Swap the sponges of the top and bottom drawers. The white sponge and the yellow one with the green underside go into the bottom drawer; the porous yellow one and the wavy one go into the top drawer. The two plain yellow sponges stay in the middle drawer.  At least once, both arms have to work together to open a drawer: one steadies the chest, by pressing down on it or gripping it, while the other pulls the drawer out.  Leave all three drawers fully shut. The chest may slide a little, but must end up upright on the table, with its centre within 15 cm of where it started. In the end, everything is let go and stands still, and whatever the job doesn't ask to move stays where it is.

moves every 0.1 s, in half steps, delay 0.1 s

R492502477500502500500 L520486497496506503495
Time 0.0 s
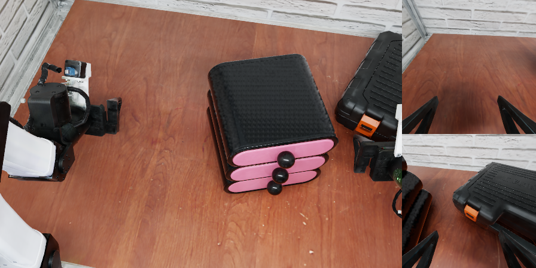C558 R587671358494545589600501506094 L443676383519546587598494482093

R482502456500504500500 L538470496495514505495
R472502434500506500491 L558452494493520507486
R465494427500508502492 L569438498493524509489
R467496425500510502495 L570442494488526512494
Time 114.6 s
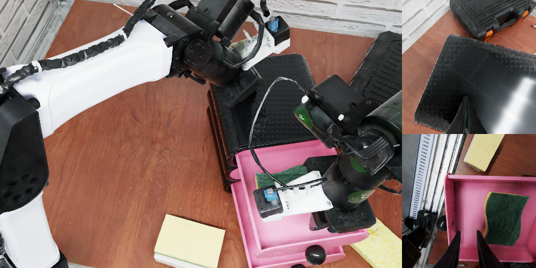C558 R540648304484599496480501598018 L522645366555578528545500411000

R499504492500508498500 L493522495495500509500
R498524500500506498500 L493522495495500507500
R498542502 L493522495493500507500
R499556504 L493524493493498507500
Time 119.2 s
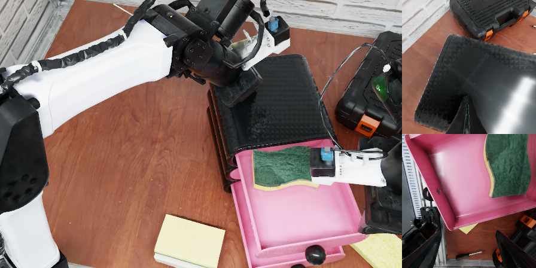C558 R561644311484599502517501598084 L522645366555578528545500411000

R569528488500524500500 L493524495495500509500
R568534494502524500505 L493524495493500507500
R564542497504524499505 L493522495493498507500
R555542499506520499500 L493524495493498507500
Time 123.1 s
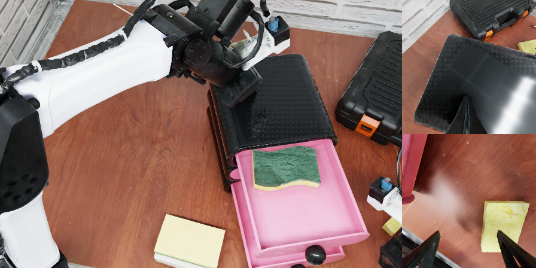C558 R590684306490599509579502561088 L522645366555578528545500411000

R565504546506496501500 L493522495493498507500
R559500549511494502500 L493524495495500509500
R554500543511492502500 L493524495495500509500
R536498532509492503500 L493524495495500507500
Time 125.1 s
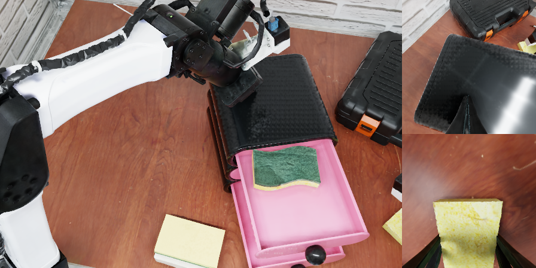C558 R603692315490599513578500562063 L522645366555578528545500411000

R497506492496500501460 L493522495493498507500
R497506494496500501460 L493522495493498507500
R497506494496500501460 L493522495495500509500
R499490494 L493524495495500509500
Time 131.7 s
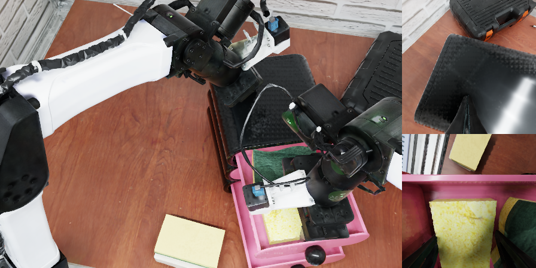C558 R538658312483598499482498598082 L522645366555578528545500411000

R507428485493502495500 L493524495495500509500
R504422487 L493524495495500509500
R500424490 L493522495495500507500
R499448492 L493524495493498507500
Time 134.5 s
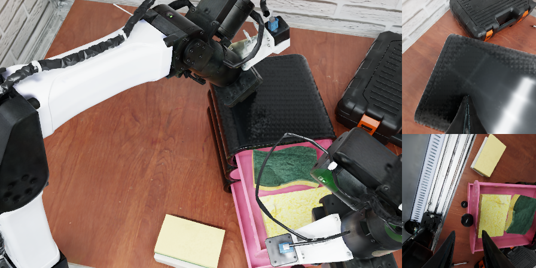C558 R541644289480597513476482595027 L522645366555578528545500411000

R517542481529516503483 L493522495495500507500
R511558506527520505484 L493522495495498507500
R507570517525518504481 L493522495493498507500
R501562518523512506489 L493524495495500509500
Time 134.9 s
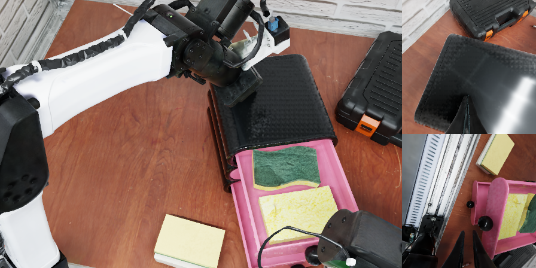C558 R544653284481595524477472593002 L522645366555578528545500411000

R494532521518510511500 L493524495495500509500
R493514519514508510500 L493524495495500509500
R487500543514508510500 L493522495495498507500
R487498565513506506500 L493524495493498507500
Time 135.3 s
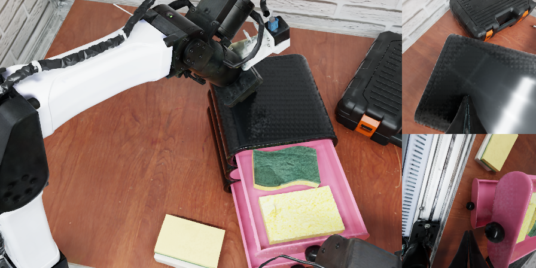C558 R543656285478593529481466592000 L522645366555578528545500411000

R487500588515504504500 L493524495495500507500
R482500594515498504500 L493522495495500507500
R477496579515492504500 L493524495495500509500
R470490582517488507500 L493524495495500507500
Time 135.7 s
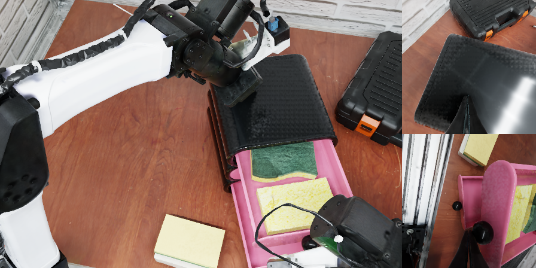C558 R544658298482593533486464592000 L522645366555578528545500411000

R467482589520488509500 L493522495495498507500
R470478582518490511500 L493524495493498507500
R467476591520492511500 L493524495495500507500
R468476595520492511500 L493524495495500509500
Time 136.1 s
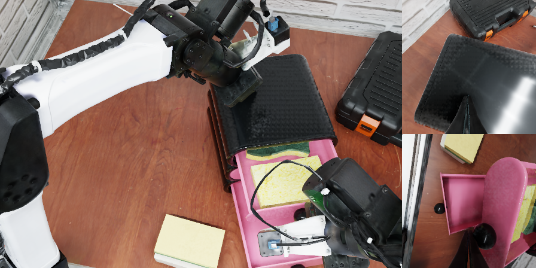C558 R541659308481591536484461591000 L522645366555578528545500411000

R468476587520494511500 L493524495495500509500
R467476593520494511500 L493522495495498507500
R468474597522492510500 L493522495495498507500
R471474590520494511500 L493524495495500507500
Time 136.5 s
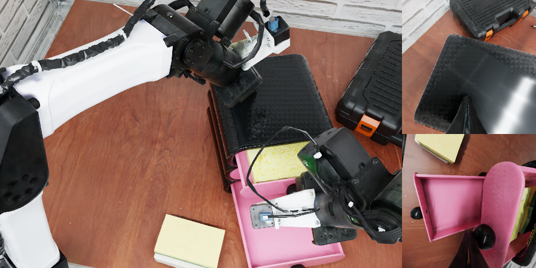C558 R539659319480590539484458589000 L522645366555578528545500411000

R473474590522494510500 L493524495495500509500
R473474588520494509500 L493524495495500509500
R478474571518496509500 L493522495495500507500
R480474550516496509500 L493524495493498507500
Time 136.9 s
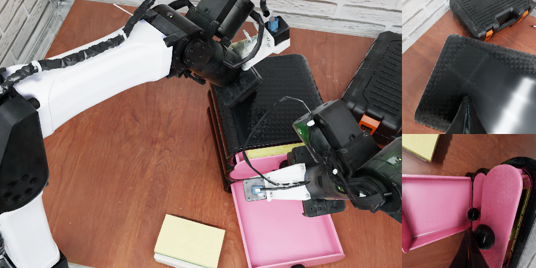C558 R536658330479588542484455588000 L522645366555578528545500411000

R487476529515496507500 L493524495493498507500
R491478520511496506500 L493524495495500509500
R491480520511498506500 L493522495495500509500
R491480520511498506500 L493524495495500509500
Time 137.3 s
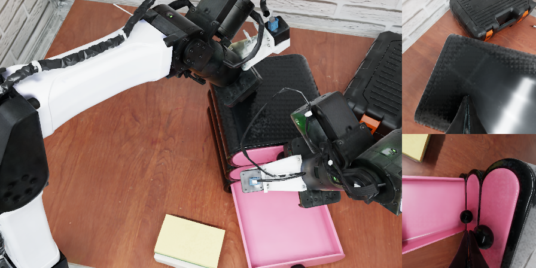C558 R536658331478588543483453587000 L522645366555578528545500411000

R491478506507500507514 L493522495495498507500
R492476489505500505506 L493522495493498507500
R491474473501500506506 L493524495493498507500
R493470471501502506500 L493524495495500507500
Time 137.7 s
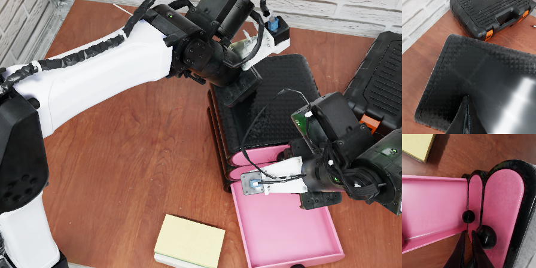C558 R535657330476587542482453586004 L522645366555578528545500411000

R497480462496504501500 L495522495495500507500
R505492461491506497500 L495522495495500507500
R512506461489506494500 L493522495495500507500
R518510462488506492500 L495522495495500507500
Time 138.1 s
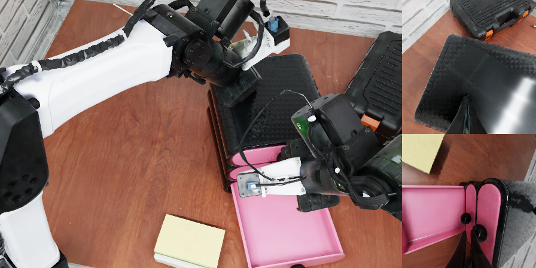C558 R532653327473586543483452586005 L522645366555578528545500411000

R518508464488506492500 L495522493495500507500
R518506462489506494500 L495522495495500507500
R518506462489506494500 L493524495493500507500
R518504462489504494500 L495522495495500507500
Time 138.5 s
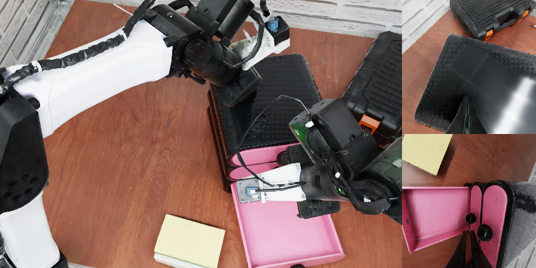C558 R532653324473587541483454587005 L522645366555578528545500411000

R517506469491504493500 L495522495495500507500
R518508475492504491500 L495522495495500507500
R517508479493506493500 L495522493495500507500
R517508481495506493500 L495522495495500507500
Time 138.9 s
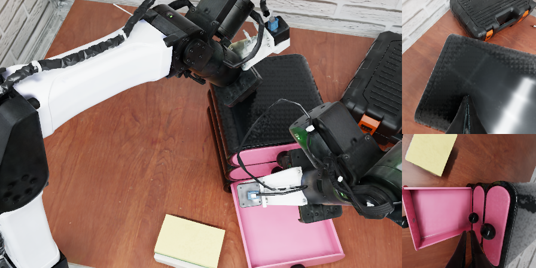C558 R532653323473588540483455588005 L522645366555578528545500411000

R517506483495504493500 L495522495495500507500
R515506483495504493500 L495522495495500507500
R514506485495504495500 L495522495495500507500
R510506490495502497500 L493522495495500507500
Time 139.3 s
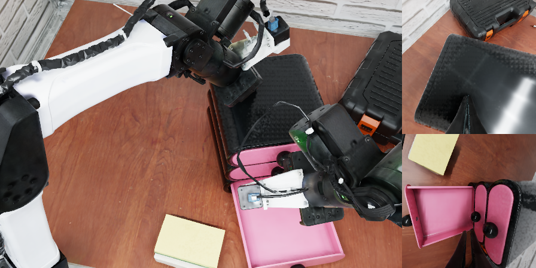C558 R533653321475589539483457589005 L522645366555578528545500411000

R507504495 L495522495495500507500
R504504497 L495522495495500507500
L493522495495500507500
L493522495495500507500
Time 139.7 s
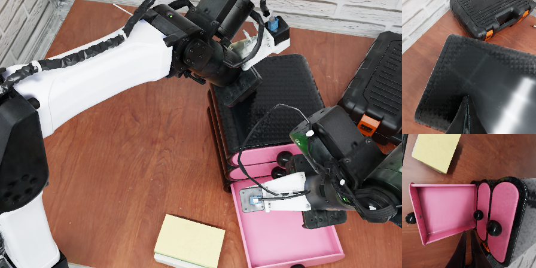C558 R534654320476590538483458589005 L522645366555578528545500411000

L495522495495500507500
L495522493493500507500
R485510496496506499514 L495522495493500507500
R468520491490510500514 L493522495495500507500
R444532483482518499525 L495522495495500507500
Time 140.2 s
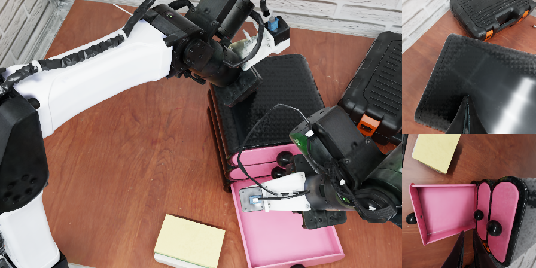C558 R533654320477590537485459590018 L522645366555578528545500411000

R428540482476524500518 L495522495495500507500
R436534485478524500510 L495522495493500507500
R436534485478528502519 L495522495495500507500
R434536483476530502519 L495522495495500507500
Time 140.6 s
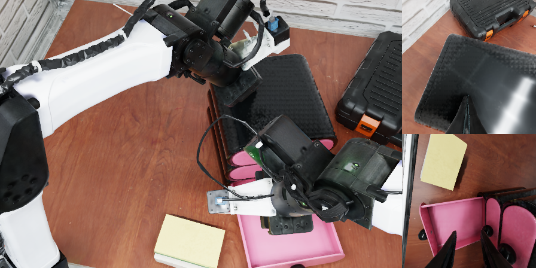C558 R522660317480594529493470595044 L522645366555578528545500411000

R436534483478528500511 L493522495495500507500
R431540479476528500517 L495522495495500507500
R431542475474530500517 L495522495495500507500
R435540477474526500510 L495522495495500507500
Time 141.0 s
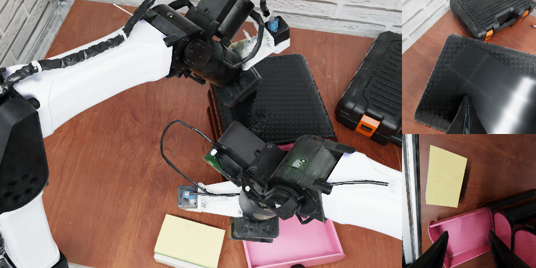C558 R512665315483596522505479598070 L522645366555578528545500411000

R439540474474526500515 L493522495493500507500
R449536474474522500515 L495522495495500507500
R453532474476520500508 L495522495495500507500
R459530475480516499500 L495522493493500507500
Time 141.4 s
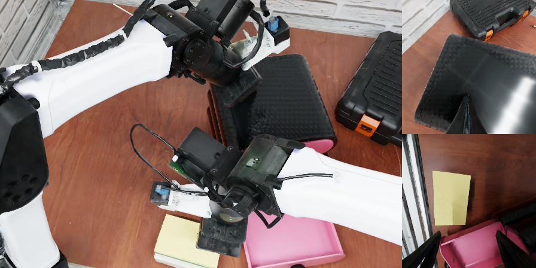C558 R503669313484598514517488598085 L522645366555578528545500411000

R467526475482512499500 L495522495495500507500
R472524478484510499508 L495522495495500507500
R476522480486508498508 L493522495495500507500
R479522481487506498505 L495522495495500507500
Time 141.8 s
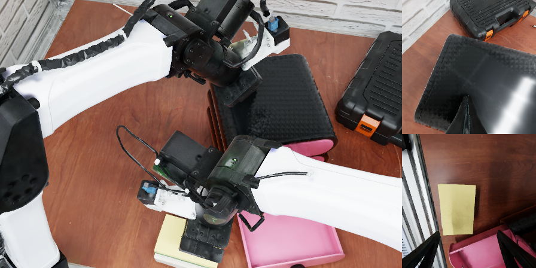C558 R499671312484598510523494597092 L522645366555578528545500411000

R480524481487504496500 L495522495495500507500
R480524481487504496500 L495522493493500507500
R479522483487504498500 L495522493495500507500
R485520484489502498500 L493522495495500507500
